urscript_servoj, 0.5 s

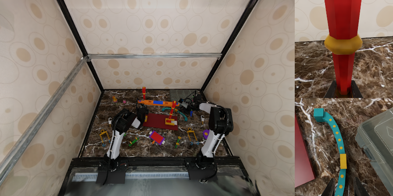R joints -5 112 70 -25 -34 -58, 433 -257 63, 38 52 -76, 84 -53 6, 25. L joints -30 126 52 63 -24 -4, 481 85 74, 97 -13 -20, -14 -99 -1, 18. Camera -126 71 897, 65 -2 -76, -2 -100 0
servoj([-0.0822, 1.9526, 1.2273, -0.4412, -0.5865, -1.0141]) # right
rq_move(184) # right
servoj([-0.5309, 2.1986, 0.9027, 1.0997, -0.4106, -0.0722]) # left
rq_move(205) # left

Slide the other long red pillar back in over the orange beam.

servoj([-0.5320, 2.1967, 0.9063, 1.1192, -0.4087, -0.0735]) # left
rq_move(242) # left
